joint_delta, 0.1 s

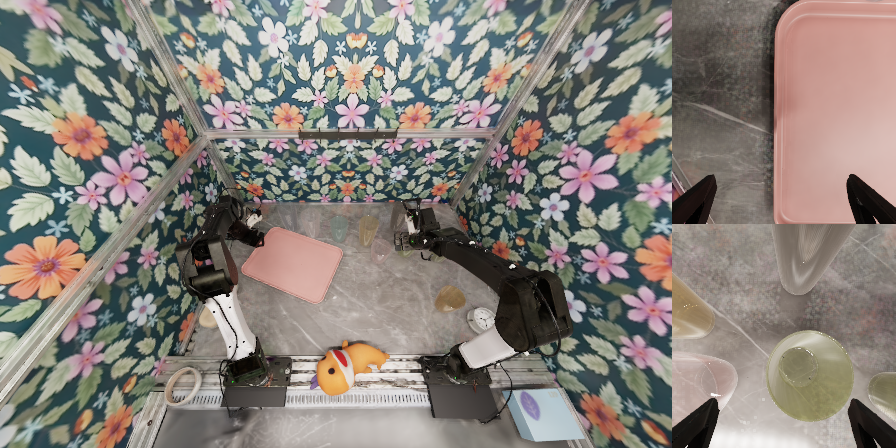R joints 14 94 67 -28 6 8, 411 -222 129, 55 3 -83, 8 -100 2, 92. L joints 18 124 103 -58 10 38, 452 419 82, 22 -9 -97, -36 -93 1, 93. Camera -46 64 803, 63 0 -78, -1 -100 0

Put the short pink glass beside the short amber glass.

R644386313677640628501
